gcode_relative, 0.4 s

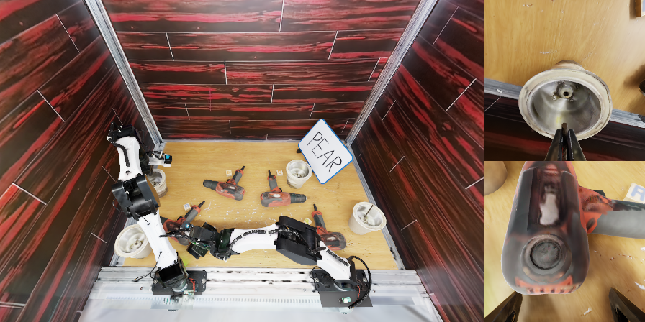R 155 263 27, 35 61 -71, 87 -48 2, 83. L 401 476 161, 7 2 -100, -97 -22 -7, 4. Camera -134 62 897, 63 0 -78, 0 -100 -1

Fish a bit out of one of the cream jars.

T1 G91 G1 X-3.6 Y-24.7 Z37.2 A-0.8 B0.3 C0.8 S83.8
T2 G91 G1 X0.0 Y0.0 Z0.0 A0.0 B0.0 C0.0 S0.0
